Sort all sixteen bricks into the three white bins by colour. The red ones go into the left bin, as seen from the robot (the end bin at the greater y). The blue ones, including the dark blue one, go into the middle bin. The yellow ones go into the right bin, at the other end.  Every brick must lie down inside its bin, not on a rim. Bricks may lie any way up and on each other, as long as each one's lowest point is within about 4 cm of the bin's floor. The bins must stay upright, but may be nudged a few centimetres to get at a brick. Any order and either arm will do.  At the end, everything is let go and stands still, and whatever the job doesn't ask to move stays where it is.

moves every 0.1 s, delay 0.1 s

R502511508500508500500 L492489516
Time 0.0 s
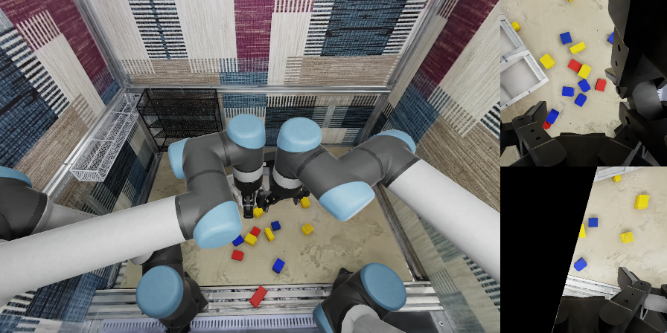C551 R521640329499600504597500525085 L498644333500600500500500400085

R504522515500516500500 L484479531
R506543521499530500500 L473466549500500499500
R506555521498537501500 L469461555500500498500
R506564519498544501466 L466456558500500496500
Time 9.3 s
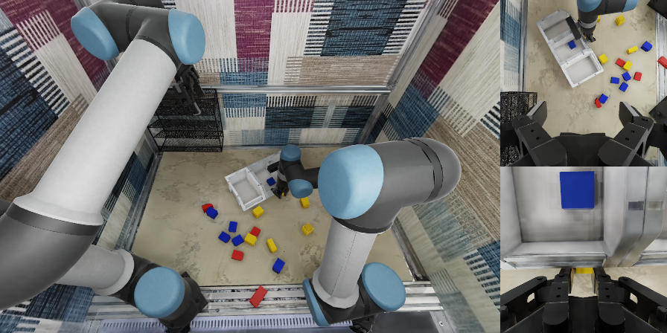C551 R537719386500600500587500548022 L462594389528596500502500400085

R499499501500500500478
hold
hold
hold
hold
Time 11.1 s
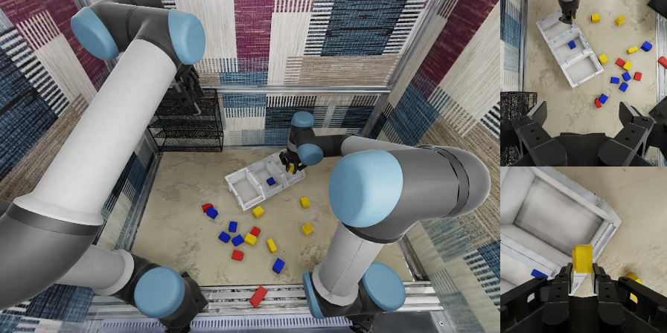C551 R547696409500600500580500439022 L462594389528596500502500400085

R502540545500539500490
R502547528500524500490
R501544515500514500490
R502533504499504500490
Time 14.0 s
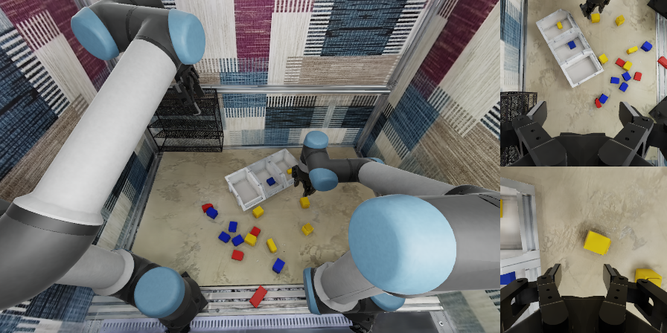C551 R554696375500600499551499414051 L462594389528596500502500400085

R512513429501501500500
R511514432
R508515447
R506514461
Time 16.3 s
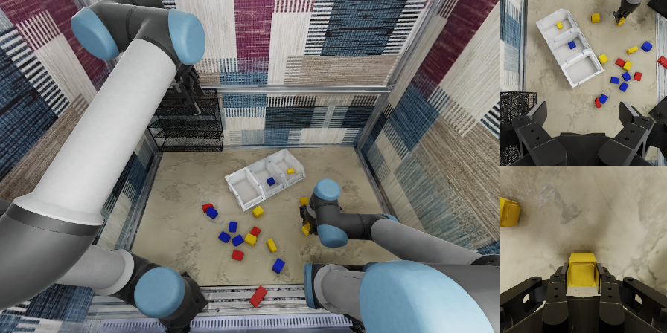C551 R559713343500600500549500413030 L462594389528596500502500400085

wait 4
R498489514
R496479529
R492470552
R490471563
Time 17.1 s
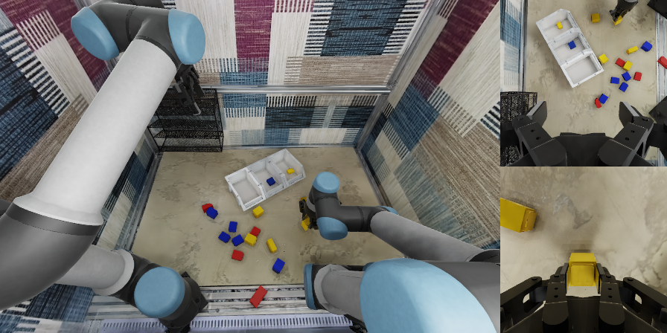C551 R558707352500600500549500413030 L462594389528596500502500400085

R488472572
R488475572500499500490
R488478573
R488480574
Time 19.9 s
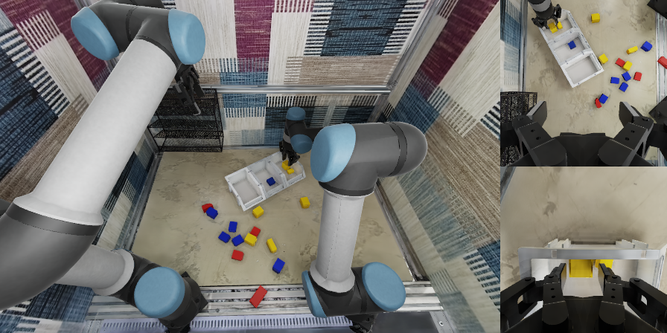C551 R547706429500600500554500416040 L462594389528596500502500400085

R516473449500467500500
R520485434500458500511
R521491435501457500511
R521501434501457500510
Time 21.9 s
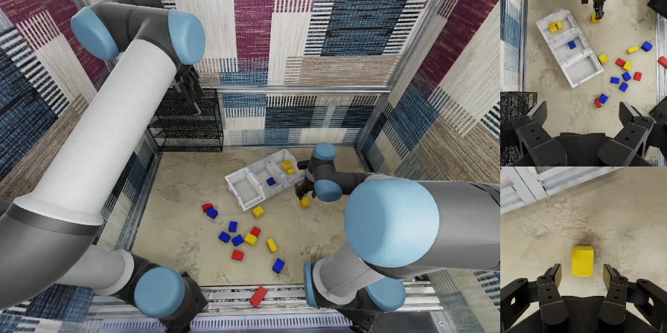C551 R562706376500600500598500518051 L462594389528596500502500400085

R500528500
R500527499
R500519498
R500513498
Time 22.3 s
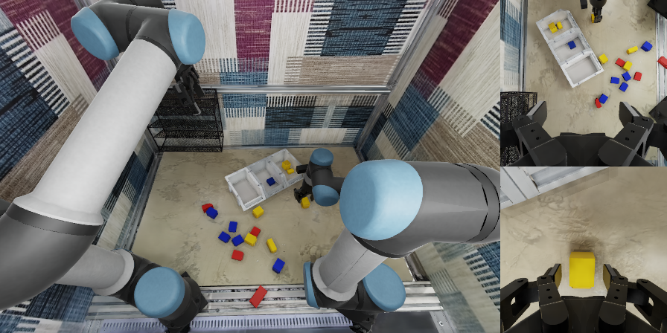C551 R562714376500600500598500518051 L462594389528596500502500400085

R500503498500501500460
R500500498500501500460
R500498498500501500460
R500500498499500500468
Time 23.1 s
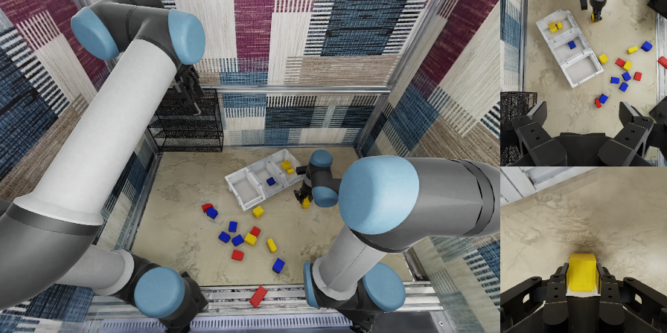C551 R562715376500600500599500517030 L462594389528596500502500400085

hold
hold
hold
R497486507499506499490
R494471514499512498490
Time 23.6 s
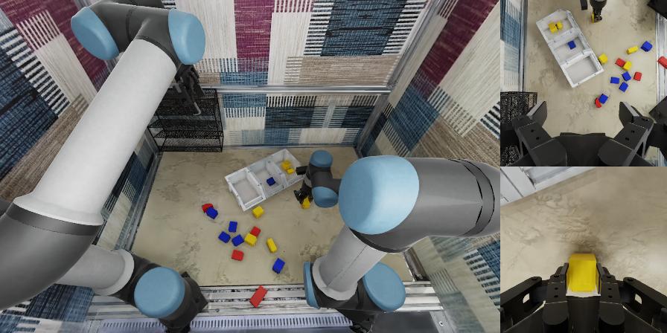C551 R562715376500600500599500517030 L462594389528596500502500400085

R487457532498528495490
R482456544498538493490
R477460555497547492490
R477466555497547492490
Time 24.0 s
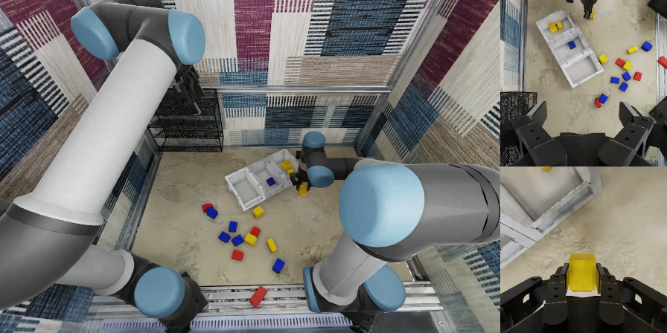C551 R557699390506600495596493475030 L462594389528596500502500400085

R476474555496548492490
R476479554496547492490
R478492547497541493490
R481501539498535493490
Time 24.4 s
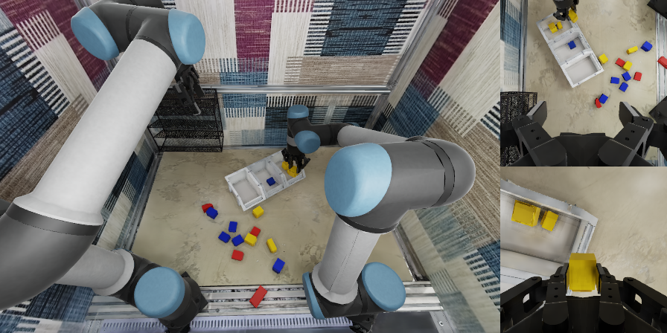C551 R550692407510599486570483431030 L462594389528596500502500400085

R487524521499520496490
R491539509499509498490
R495547499
R495542498
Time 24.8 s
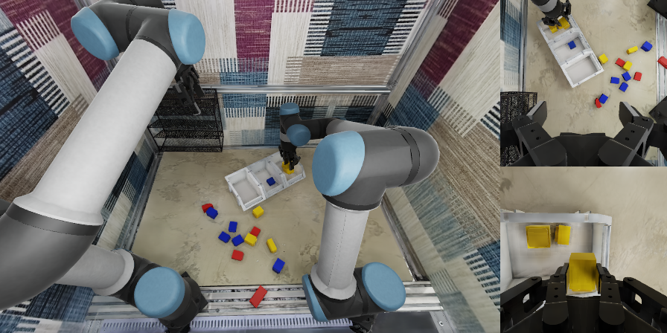C551 R546702414511598482550479416030 L462594389528596500502500400085

R496532498
R497524498
R498513499500500500514
R498508498500500500510
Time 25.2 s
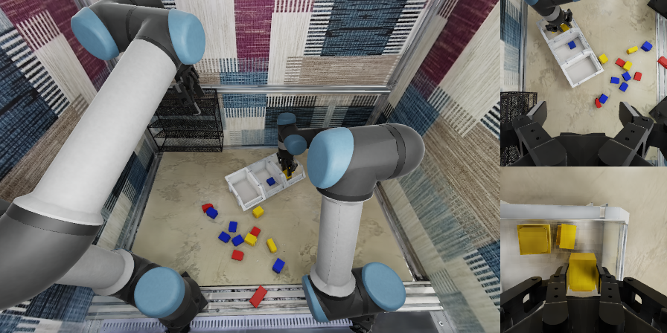C551 R545711414511598482550479416030 L462594389528596500502500400085

R498503499500500500510
R498502499
R499501499
R498501499
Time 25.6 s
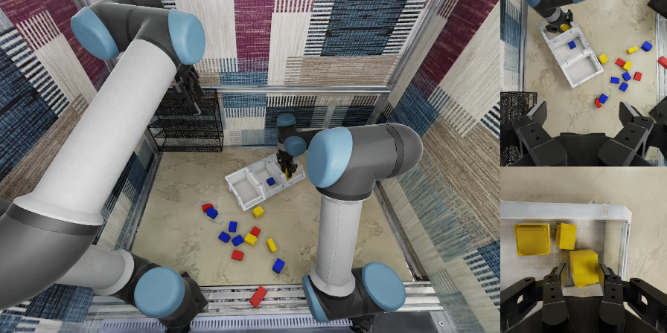C551 R545712414511598482550479416040 L462594389528596500502500400085

R498501499
hold
hold
hold
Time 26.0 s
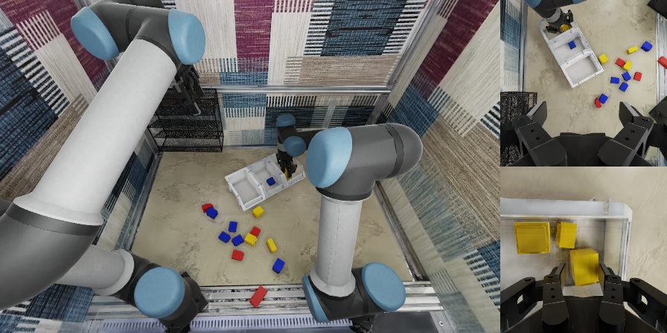C551 R544712414511598482550479416040 L462594389528596500502500400085

R500482500
R500464500
R497444490501495501500
R495439481501490502500
R488450457502479503500
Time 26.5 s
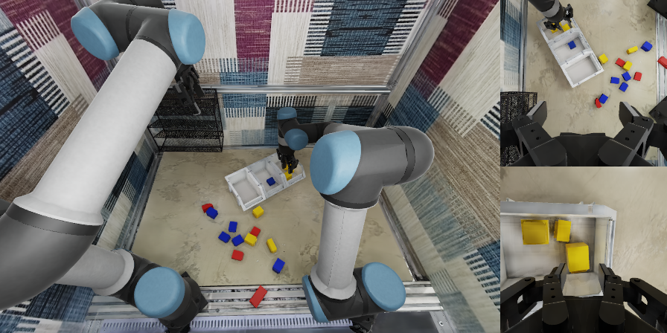C551 R544697410511598482555479419040 L462594389528596500502500400085

R484467442502472504500
R480487427502466505500
R481494428502466506500
R480503426502465506500
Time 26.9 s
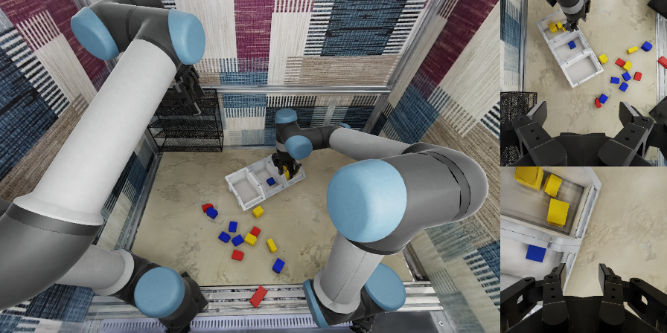C551 R538689391511599487579484440040 L462594389528596500502500400085

R480506427502465506500
R480511427502465505500
R480513427502466505500
R480516428502466505500
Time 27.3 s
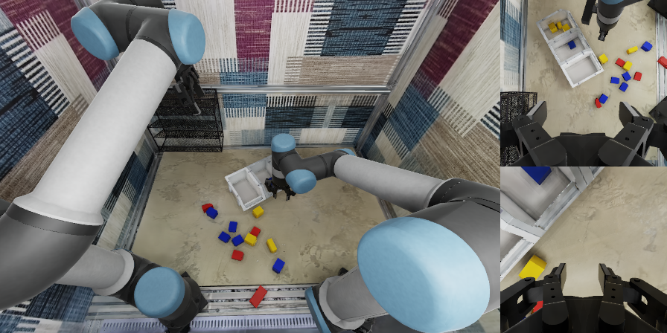C551 R531693364508599494597491479040 L462594389528596500502500400085

R480518428502466505500
R481520431502467505500
R482522432502469505500
R486520447502475504500
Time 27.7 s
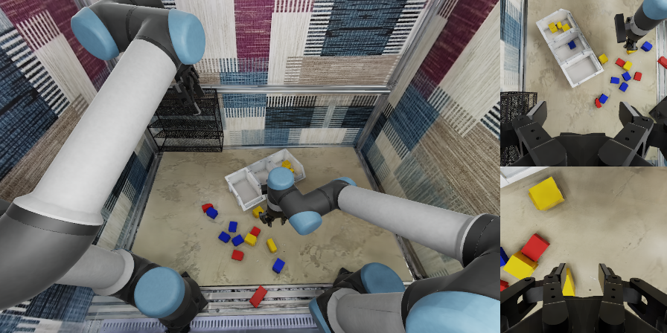C551 R524700339504600498598497520040 L462594389528596500502500400085

R489518460501481503500
R494509482501491502500
R498504492500496501500
hold
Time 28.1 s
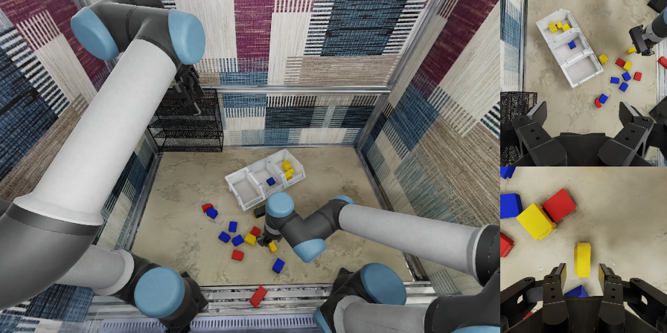C551 R520705326500600500592500540040 L462594389528596500502500400085

hold
hold
hold
R500510500
R499521500
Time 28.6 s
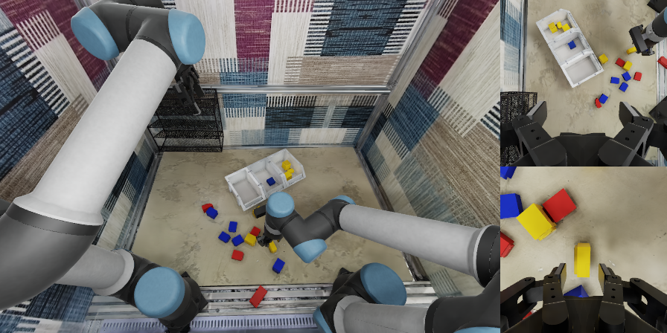C551 R520705326500600500592500540040 L462594389528596500502500400085

R500528500
R500527500
R500518500
R500512500
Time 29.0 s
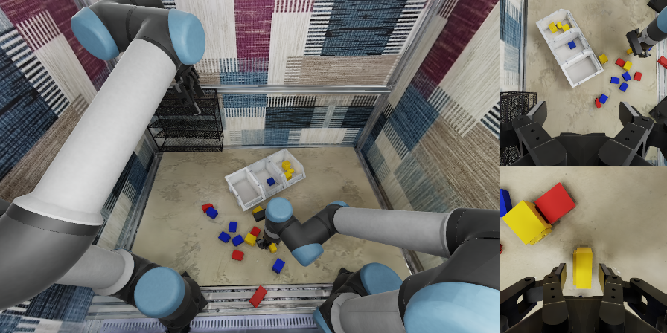C551 R520715326500600500592500540040 L462594389528596500502500400085

R500502500500500500460
R500498499500500500460
R500496500500500500463
R499498500500500500478
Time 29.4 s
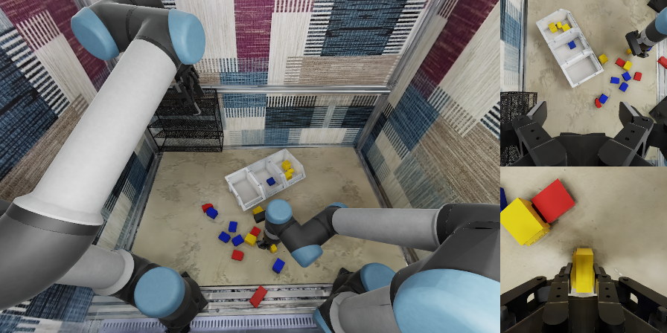C551 R520715326500600500592500540022 L462594389528596500502500400085

R499499501500500500478
R499499501500500500478
R499499502
R499499502
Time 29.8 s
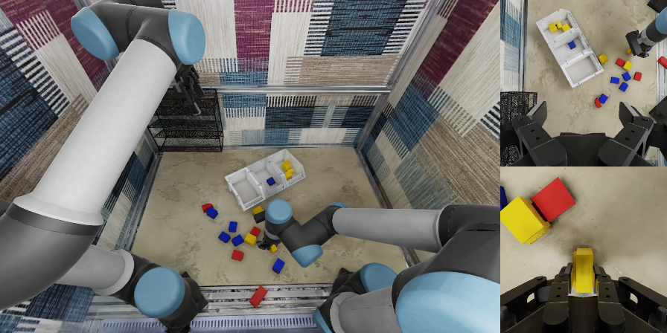C551 R520715326500600500592500540022 L462594389528596500502500400085

hold
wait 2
R502487513502494500490
R504474526504488499490
R508464549507477498490
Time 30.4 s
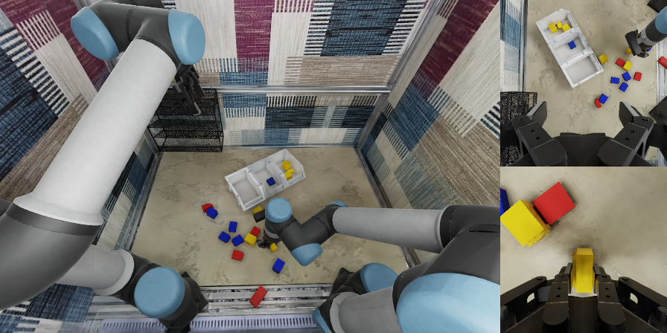C551 R521711330500600502589499546022 L462594389528596500502500400085

R510465562508471497490
R512468573509466497490
R512471574509465497490
R513474575510465497490
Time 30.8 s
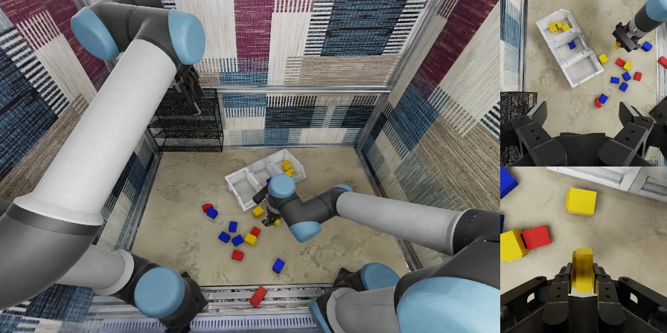C551 R524701350501599511569491572022 L462594389528596500502500400085

R513476575510464497490
R513478576510464497490
R512480576509463497490
R512482577510464497490
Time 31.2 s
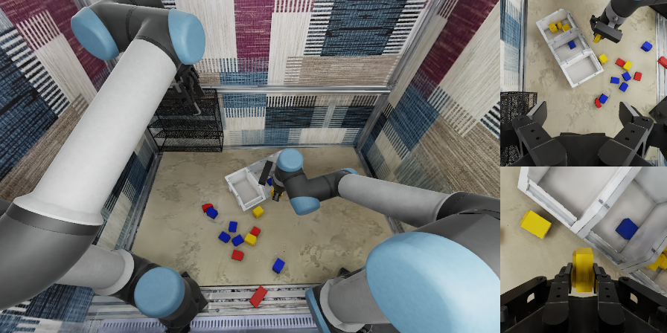C551 R529691381496597524525477594022 L462594389528596500502500400085

R512483577510464497490
R512485577510464497490
R512487576510463496490
R511493568509467497490
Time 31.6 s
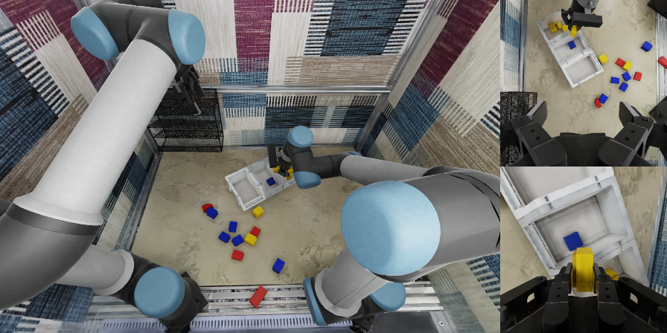C551 R533686405488594532486467593022 L462594389528596500502500400085

R510497561508471497490
R506510542505481498490
R504520528503487499490
R502543511501495500490
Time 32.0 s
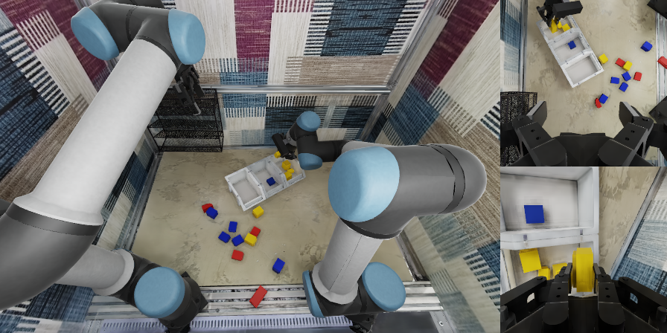C551 R536686424480592535456460580022 L462594389528596500502500400085

R502557505
R500561500
R500553499
R500538499
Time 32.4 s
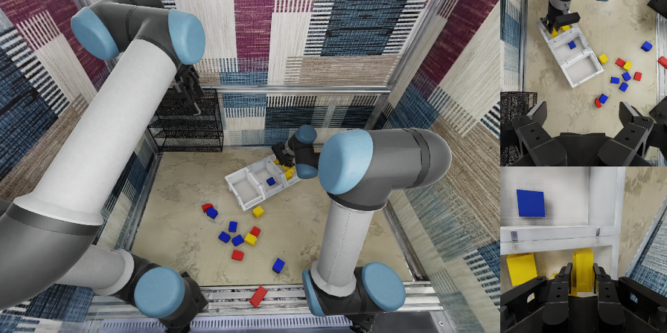C551 R536705427479591535453459578022 L462594389528596500502500400085

R500528498
R500515498500500500514
R500510498499500500510
R500505498499500500510
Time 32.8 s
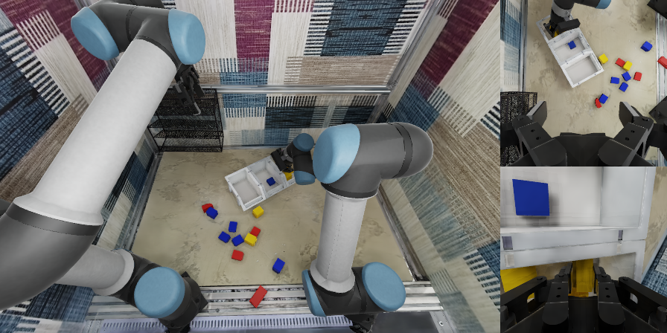C551 R536712427479591535453459578026 L462594389528596500502500400085

R500504498
R500502498
R500502498
R500502498
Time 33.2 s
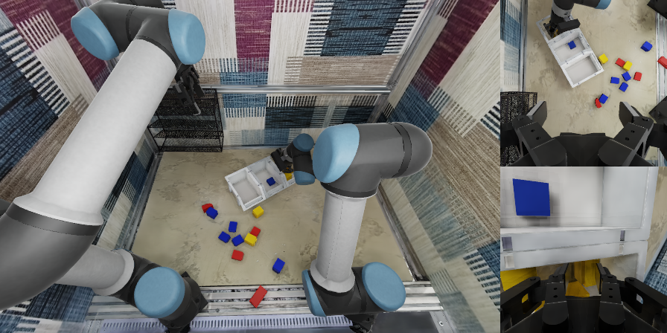C551 R536713427479591535453459578032 L462594389528596500502500400085

R500502498
R500501499
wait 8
R504483501
R508465504
R508449499500498499500
R505447492499497498500
R492459465497493496500
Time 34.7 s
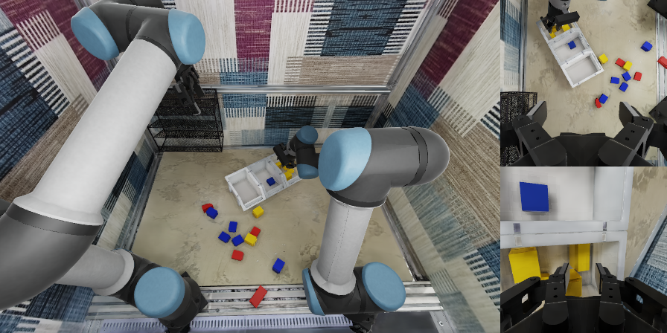C551 R538701426479592533452461578032 L462594389528596500502500400085

R482472445495491494500
R472489428494488492519
R471495428494488492519
R469503426494487493517
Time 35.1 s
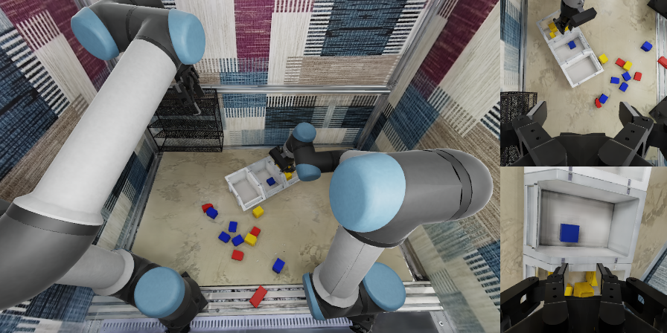C551 R532693407483595525441470575041 L462594389528596500502500400085

R469505426493487493500
R469509426493488493500
R469510427493488492500
R469513427494488493500
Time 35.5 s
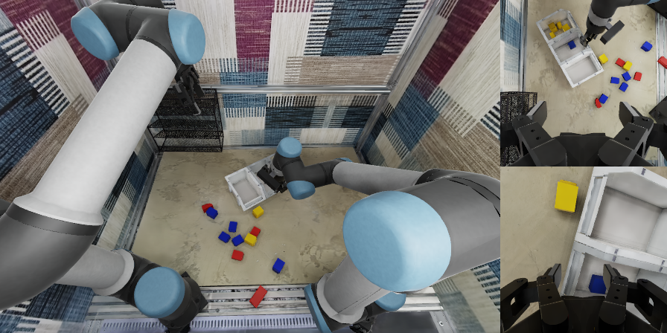C551 R521696380488598513428482567051 L462594389528596500502500400085

R469514428494488493500
R471516429494489493500
R471517431494489493500
R477516445495491495500
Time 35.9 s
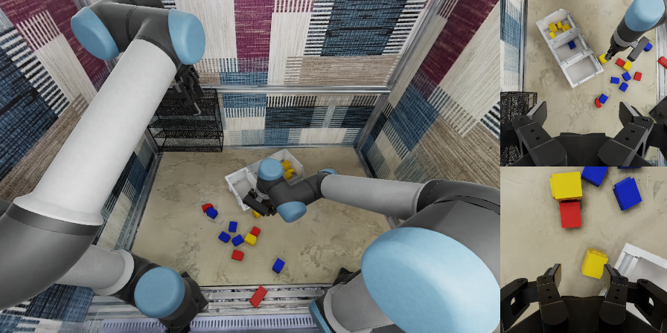C551 R510702355496600504418494557051 L462594389528596500502500400085

R482516459497493496500
R492509480498497498500
R496504491
hold
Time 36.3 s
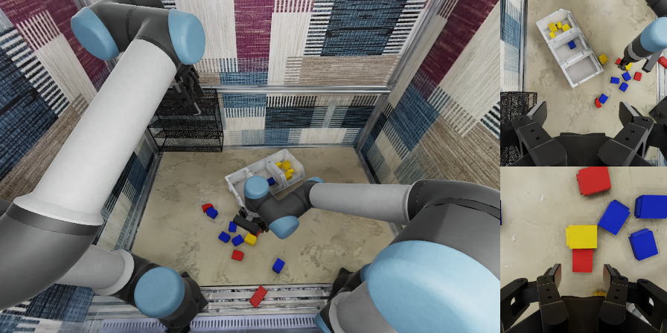C551 R504707341500600500414501550051 L462594389528596500502500400085

hold
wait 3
R499512501
R499526501
R500534500
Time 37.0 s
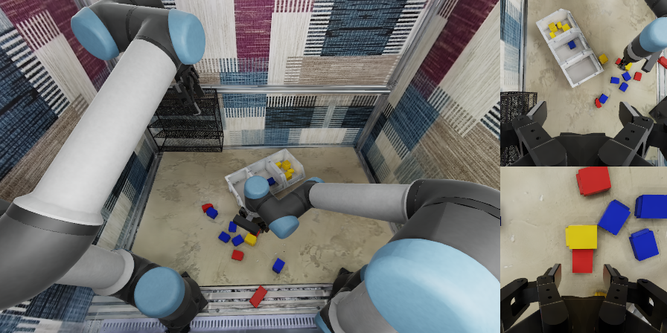C551 R504710341500600500414500550051 L462594389528596500502500400085

R501532499
R501522499
R501515499
R501504499500501500460
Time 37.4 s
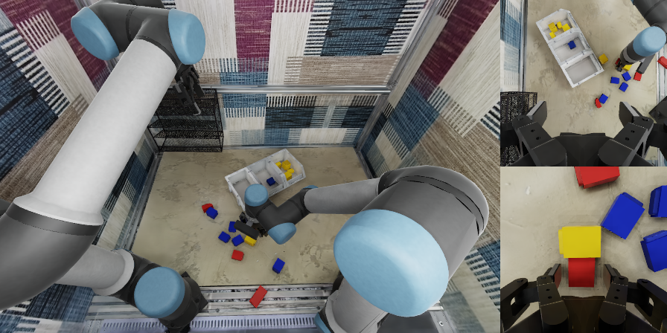C551 R504718342500600500414500550051 L462594389528596500502500400085

R501499499500501500460
R501497499500500500460
R501499499500500500467
R501500499500500500470
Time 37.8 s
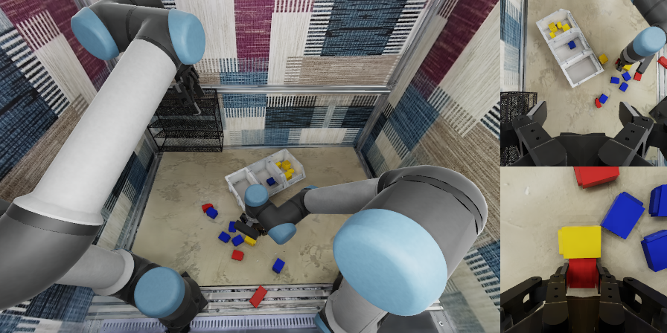C551 R504718341500600500414500551030 L462594389528596500502500400085

R501500499500500500470
R501500499500500500470
hold
hold
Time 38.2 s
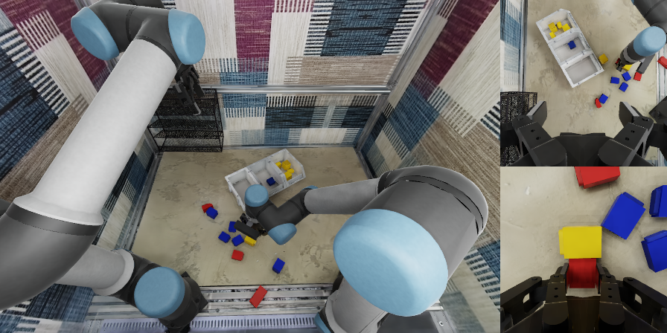C551 R504718341500600500414500551030 L462594389528596500502500400085

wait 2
R499484509499502499490
R498468518498505498490
R495454539497512496490
R493453553496517495490
R490458567495521494490
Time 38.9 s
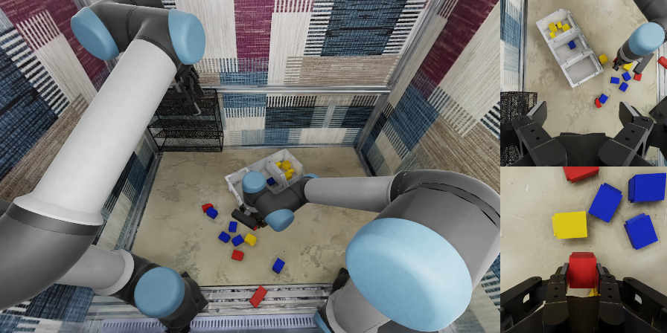C551 R503708349503600497419504558030 L462594389528596500502500400085

R489464570494521494490
R486479571493522493490
R485489570493522493490
R483516549495517495490
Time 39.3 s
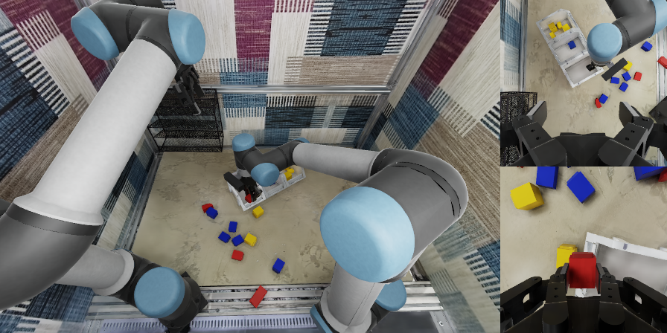C551 R498696377509599486440517579030 L462594389528596500502500400085

R483536531497512496490
R485548508498505498490
R487546501
R492534495
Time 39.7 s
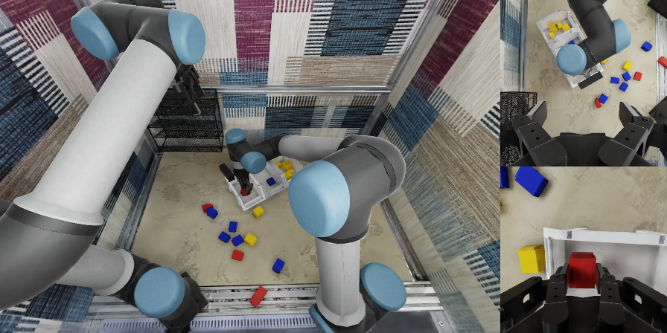C551 R493707384511598482449521584030 L462594389528596500502500400085

R494526496
R497513498500500500514
R498509499500500500510
R499504499500500500510
